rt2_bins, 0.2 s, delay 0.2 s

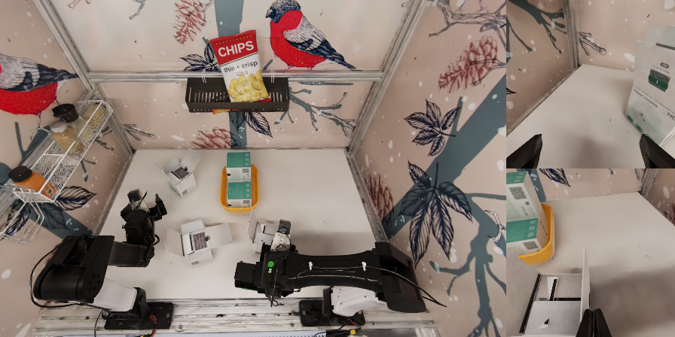R 182 -144 172, 86 -21 -47, -24 -97 -1, 0. L 358 355 123, 92 35 -19, 36 -93 -1, 88. Camera -117 -47 874, 64 -1 -76, -2 -100 0

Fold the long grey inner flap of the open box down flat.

0 131 136 125 130 128 129 255 128 128 128 128 128 128 0
